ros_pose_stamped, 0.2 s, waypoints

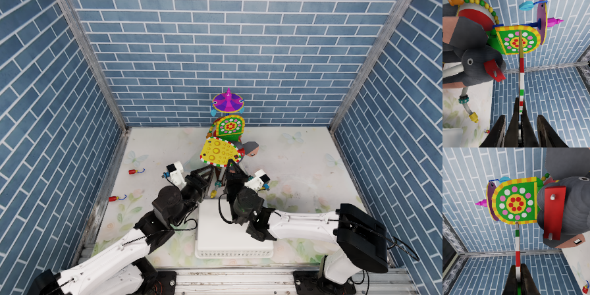R 309 18 281, 99 14 7, 6 10 -99, 4. L 273 87 287, 82 -57 -1, -6 -10 99, 35. Camera -123 63 882, 64 -2 -77, -1 -100 1
right_pose: {position: {x: 0.3094, y: 0.0183, z: 0.2812}, orientation: {x: -0.493, y: 0.471, z: -0.454, w: 0.574}}
right_gripper: {position: 0.0038}
left_pose: {position: {x: 0.2730, y: 0.0868, z: 0.2867}, orientation: {x: 0.648, y: 0.291, z: 0.362, w: 0.603}}
left_gripper: {position: 0.0352}

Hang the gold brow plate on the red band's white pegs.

right_pose: {position: {x: 0.3095, y: 0.0184, z: 0.2810}, orientation: {x: -0.493, y: 0.471, z: -0.454, w: 0.574}}
right_gripper: {position: 0.0000}
left_pose: {position: {x: 0.2783, y: 0.0844, z: 0.2956}, orientation: {x: 0.642, y: 0.285, z: 0.364, w: 0.612}}
left_gripper: {position: 0.0356}
